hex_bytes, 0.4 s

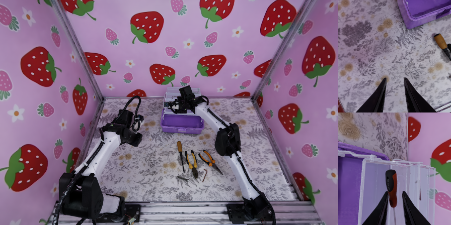R 38 775 696, -42 71 56, 1 -61 79, 29. L -173 740 431, 17 91 38, 90 0 -43, 36. Camera 880, 0 77 64, 100 1 0

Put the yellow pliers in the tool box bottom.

89B8C56857688407F3B008008008008008008009C0
